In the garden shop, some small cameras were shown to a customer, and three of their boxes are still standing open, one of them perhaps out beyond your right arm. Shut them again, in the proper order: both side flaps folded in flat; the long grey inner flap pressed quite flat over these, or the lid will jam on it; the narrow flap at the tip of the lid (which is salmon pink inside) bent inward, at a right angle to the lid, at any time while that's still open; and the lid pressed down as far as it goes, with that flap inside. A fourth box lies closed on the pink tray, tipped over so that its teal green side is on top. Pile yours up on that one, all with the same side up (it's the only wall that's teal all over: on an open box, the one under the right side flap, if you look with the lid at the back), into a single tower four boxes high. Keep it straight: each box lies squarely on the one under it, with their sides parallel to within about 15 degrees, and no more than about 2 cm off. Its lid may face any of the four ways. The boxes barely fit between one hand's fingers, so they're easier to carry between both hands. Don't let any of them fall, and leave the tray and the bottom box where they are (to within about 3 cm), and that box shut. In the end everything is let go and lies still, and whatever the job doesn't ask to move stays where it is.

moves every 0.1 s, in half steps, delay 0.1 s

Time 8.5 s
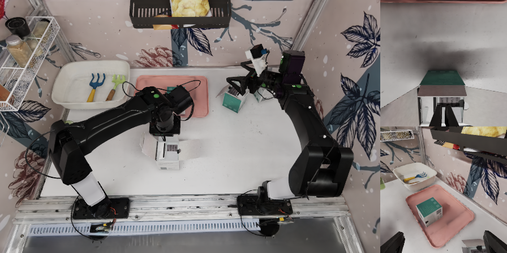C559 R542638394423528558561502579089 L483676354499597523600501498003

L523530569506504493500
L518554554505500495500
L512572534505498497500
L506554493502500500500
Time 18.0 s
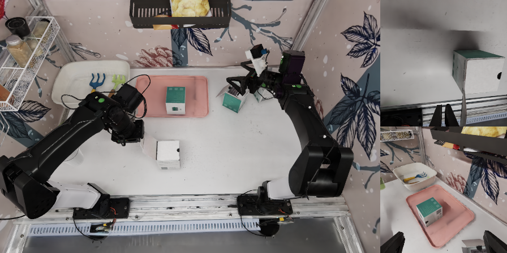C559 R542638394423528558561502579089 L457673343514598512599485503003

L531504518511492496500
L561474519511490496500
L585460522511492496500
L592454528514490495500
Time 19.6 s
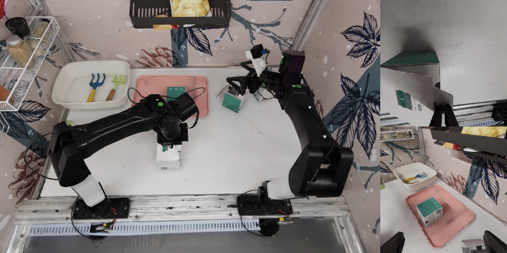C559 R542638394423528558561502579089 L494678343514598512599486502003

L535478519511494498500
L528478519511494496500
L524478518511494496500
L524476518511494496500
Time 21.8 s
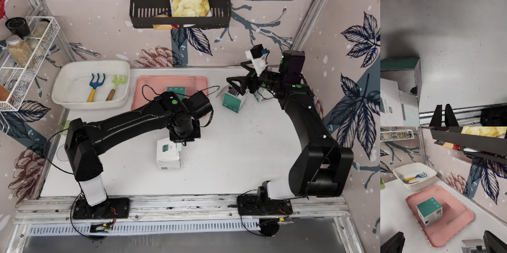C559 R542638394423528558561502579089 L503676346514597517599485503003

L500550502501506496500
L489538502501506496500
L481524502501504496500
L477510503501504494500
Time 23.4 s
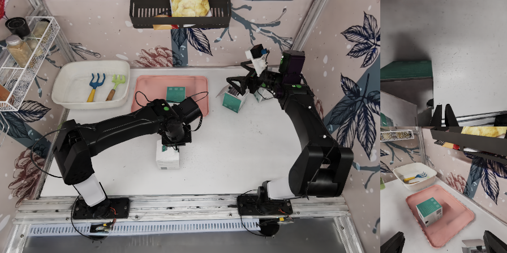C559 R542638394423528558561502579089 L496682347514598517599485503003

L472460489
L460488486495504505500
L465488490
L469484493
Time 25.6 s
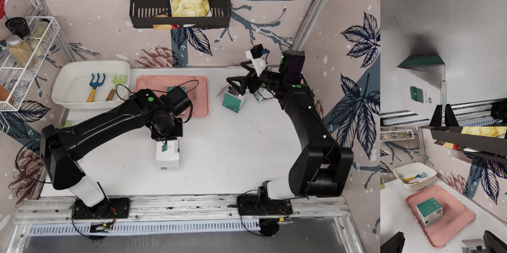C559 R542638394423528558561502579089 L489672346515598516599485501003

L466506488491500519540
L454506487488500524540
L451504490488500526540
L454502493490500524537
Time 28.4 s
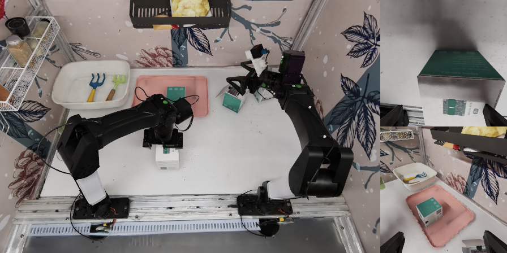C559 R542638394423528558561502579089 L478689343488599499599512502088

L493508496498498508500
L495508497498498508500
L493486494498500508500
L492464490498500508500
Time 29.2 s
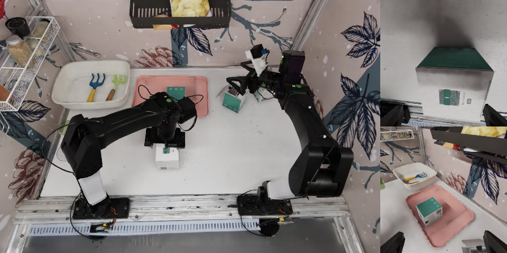C559 R542638394423528558561502579089 L480686342486599499599514500088

L521502497
L511504498
L502506499
L502512500
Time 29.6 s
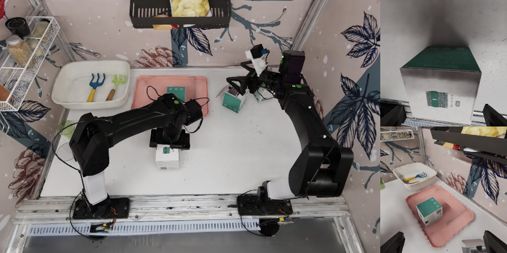C559 R542638394423528558561502579089 L483688342484599498599516500088

L500516498
L500514500
L502512500
L502506500
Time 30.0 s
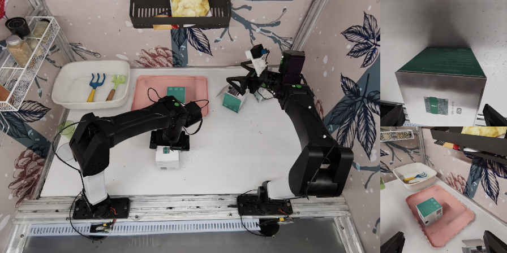C559 R542638394423528558561502579089 L483690342484599498599516500088

hold
hold
hold
hold
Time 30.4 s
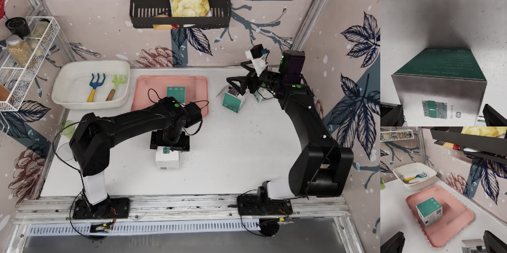C559 R542638394423528558561502579089 L483691342484599498599516501088

hold
hold
hold
hold
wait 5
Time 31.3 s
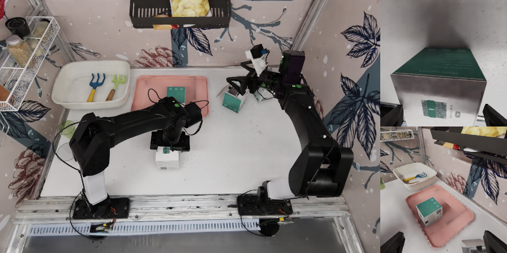C559 R542638394423528558561502579089 L483691342485599498599515501088

L496496501
L492496500
L488496499
L485496501
L487498503
L488504505
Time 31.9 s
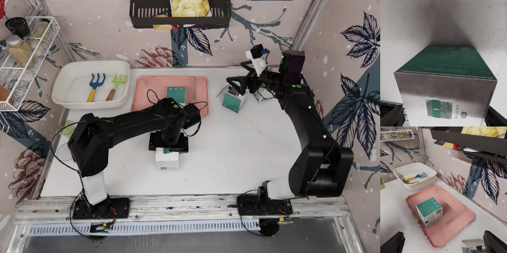C559 R542638394423528558561502579089 L482692341484599497599516501088

L488504505
L486508507
L482510506
L480508506
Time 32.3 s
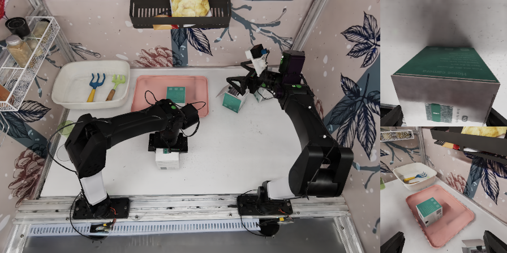C559 R542638394423528558561502579089 L482693341487599498599513502088

L480510506502504500500
L483514504501504496500
L483518504502504492500
L485514505499504494500
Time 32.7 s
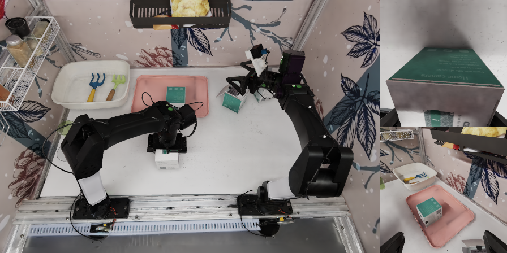C559 R542638394423528558561502579089 L481695341490600498599510502089

L488514505499504494500
L492514506500504490500
L493516504501504486500
L493508504502504490500
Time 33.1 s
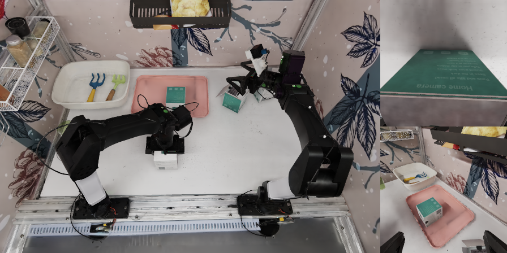C559 R542638394423528558561502579089 L480698341495600498600505503089

L497502505501504494500
L499500506
L499498506
L499498506
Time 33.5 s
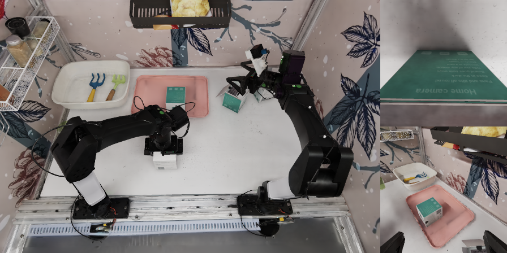C559 R542638394423528558561502579089 L479698341498600498600502502089

L499498506
L499498506
L499498506
L499498504
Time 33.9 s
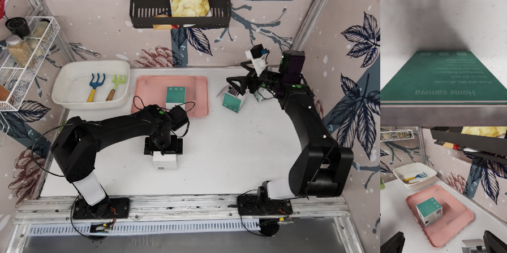C559 R542638394423528558561502579089 L479698341499600498600501501089

hold
hold
hold
L500498502502500500485
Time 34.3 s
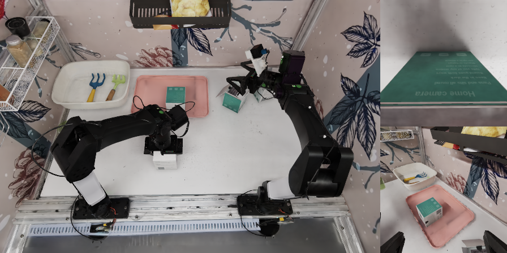C559 R542638394423528558561502579089 L479698341499600498600501501089

L500498502502500500485
L498500501501500502490
L498500501501500502493
L498498501502500500494
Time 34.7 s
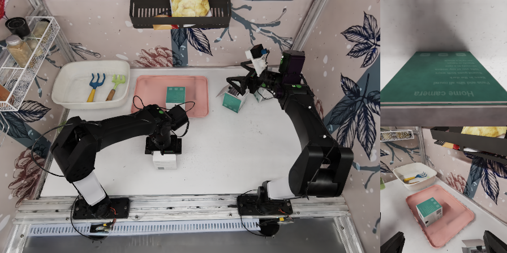C559 R542638394423528558561502579089 L479698341499600498600501501081

L500498502502500500494
L491470496499500506504
L481442491498498510500
L484412508510500509500
L493392529525500500500
L496394544540500497500
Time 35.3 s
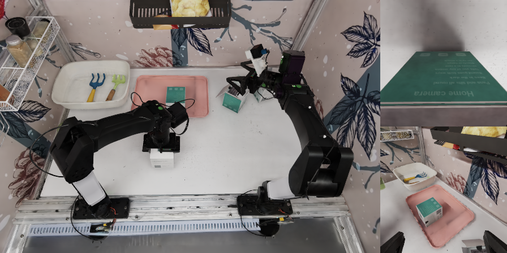C559 R542638394423528558561502579089 L477692342495600500600505501081

L496404552548500497500
L493414556552502498500
L494416560556502499500
L501410566561502496500
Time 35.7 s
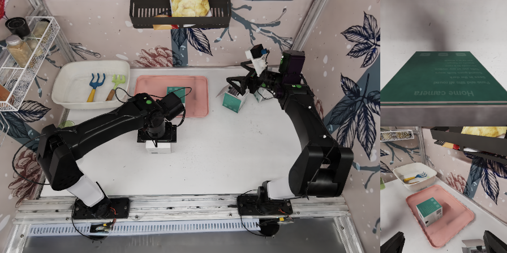C559 R542638394423528558561502579089 L474679349495598521600505502081

L506404571563504495500
L510402577563504493500
L511402581566504491500
L516402588568504490500
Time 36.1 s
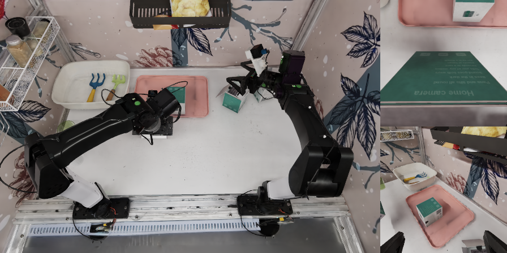C559 R542638394423528558561502579089 L472668356495589545600505501081

L519404593570504490500
L522412598570502490500
L525416603570502490500
L524422606571500488500
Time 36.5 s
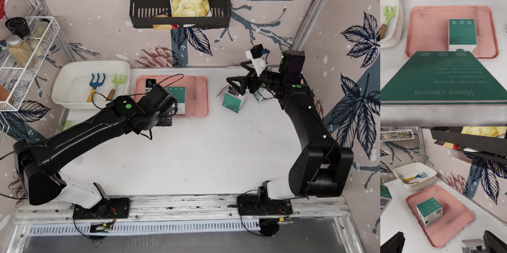C559 R542638394423528558561502579089 L472659366498574567600504499081

L526422607571500486500
L529424602570498484500
L532422596568498481500
L536424589566498481500
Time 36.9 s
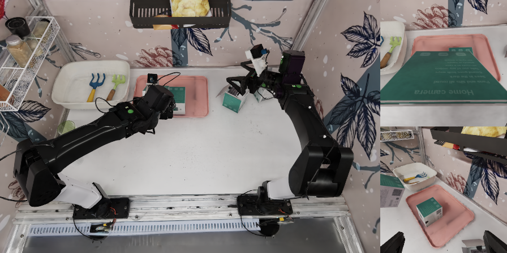C559 R542638394423528558561502579089 L473658378498557582600506498081

L537432585564498480500
L541442578562498482500
L542448572560498483500
L546446565560498483500
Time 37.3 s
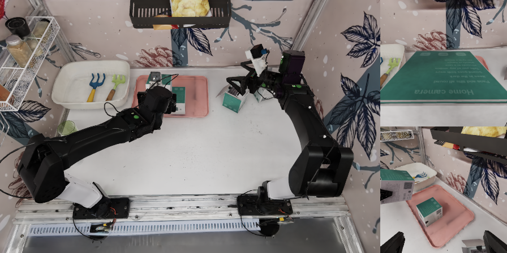C559 R542638394423528558561502579089 L476658387499539592600506498081

L546442558560498480500
L546442550558500479500
L547444542558500479500
L550456547554502480500
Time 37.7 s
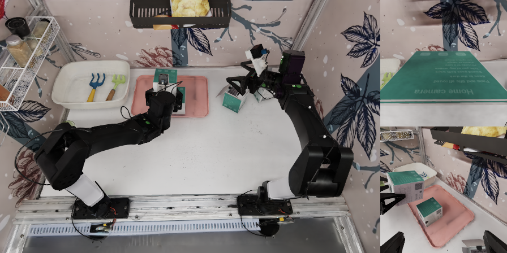C559 R542638394423528558561502579089 L481661395499522598600507499081

L553468552550504481500
L541478561538506480500
L530476573529506480500
L522450563528506476500
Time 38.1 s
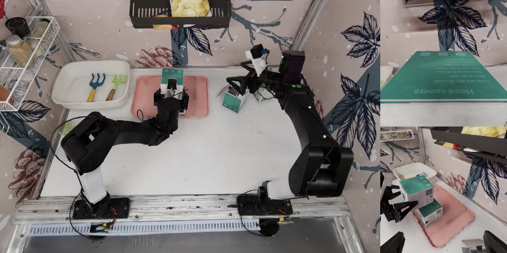C559 R542638394423528558561502579089 L485669402499513599599511500081

L522452546528506476500
L526468527526508477500
L528476519524508479500
L529478515521508482500
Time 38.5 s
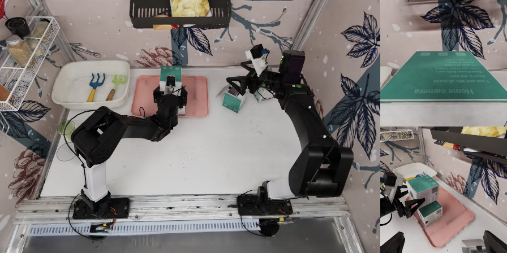C559 R542638394423528558561502579089 L484672408497511599600509503081

L528470511521508482500
L526466510521508480500
L525468508521508480500
L525474508521508482500
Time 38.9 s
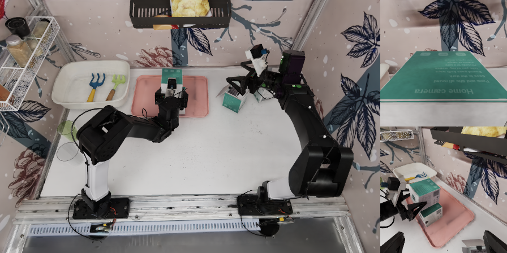C559 R542638394423528558561502579089 L485676409497511599600509502081

L523478508521508482500
L523480506518508484500
L521482505518508484500
L521478505518508484500
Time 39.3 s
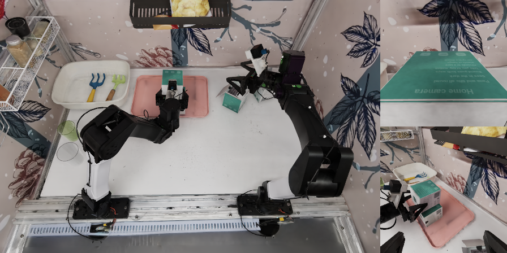C559 R542638394423528558561502579089 L485678409497510599600508502081

L520480503518508484500
L520484503518508486500
L518482502518508486500
L520478503518508486500
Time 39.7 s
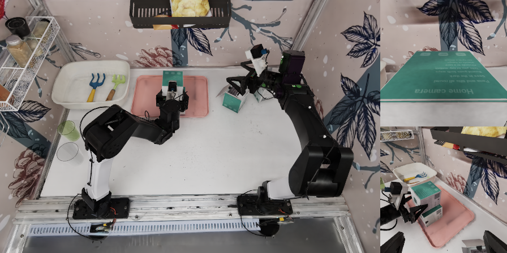C559 R542638394423528558561502579089 L485680409497509600600508502081

L518474502516508485500
L520468503518508486500
L520468503516508485500
L520468503516508485500
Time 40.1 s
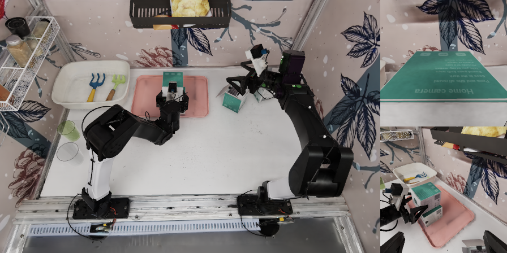C559 R542638394423528558561502579089 L485680409497509600600508502081

L518470502516508485500
L514470503515506487500
L510470502513504489500
L508472502511502490500
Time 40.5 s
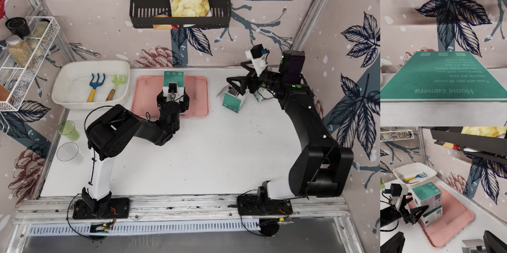C559 R542638394423528558561502579089 L486680410499506600600505500081

L504476501508502492500
L501484502505500495500
L501490502
L501494502
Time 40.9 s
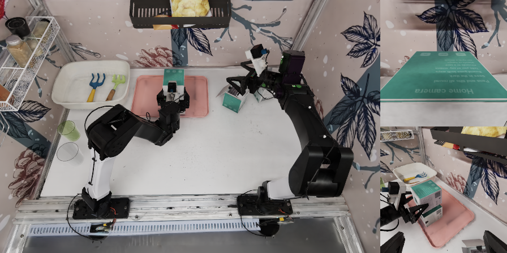C559 R542638394423528558561502579089 L487677410500502600600502500081

L501496502
hold
hold
hold
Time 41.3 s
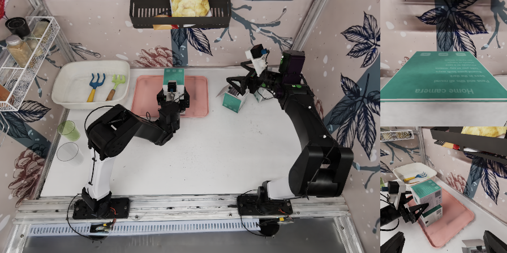C559 R542638394423528558561502579089 L487676410500502600600501500081

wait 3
L500508498
L500514498
L500520498
L503524497
L503524497
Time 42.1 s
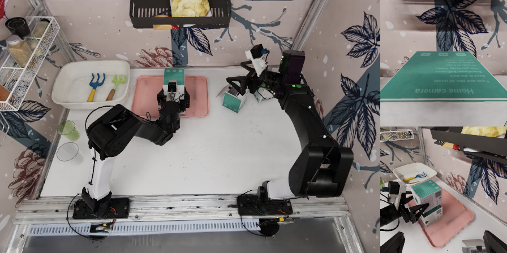C559 R542638394423528558561502579089 L487677410500502600600501500081

L503520497
L503516495
L503514495
L503516495
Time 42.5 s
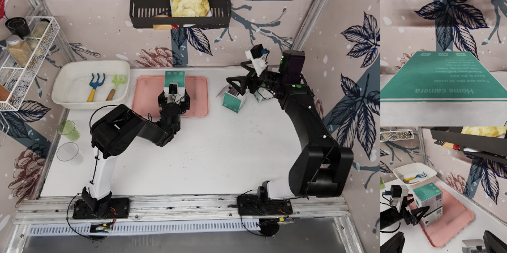C559 R542638394423528558561502579089 L488681410501503600600502499081

L501518494
L499516496
L499516496
L497518495
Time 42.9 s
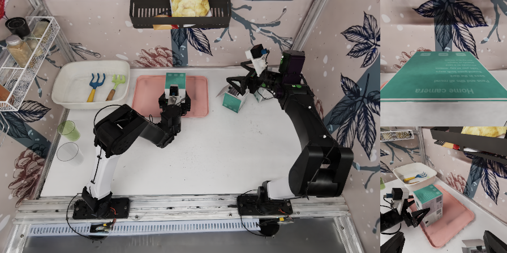C559 R542638394423528558561502579089 L488683410501503600600502499081

L497520495
L497526495
L497530495
L497532495
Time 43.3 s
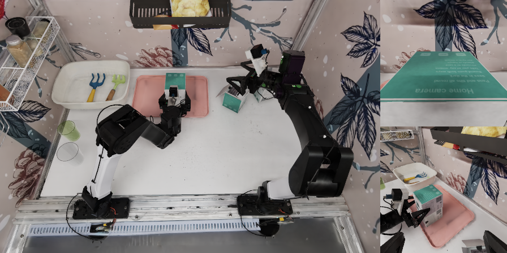C559 R542638394423528558561502579089 L488683410501501600600500499081

L499538496
L499544496495500505500
L499546496495500505500
L500500500500500500500
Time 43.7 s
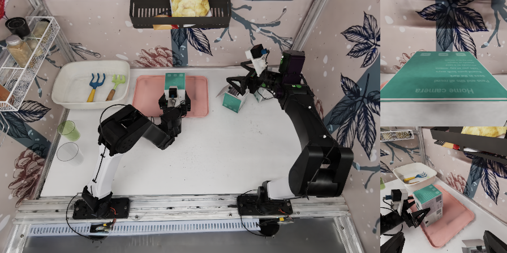C559 R542638394423528558561502579089 L488683410500498600600498500081

hold
hold
hold
L499504498
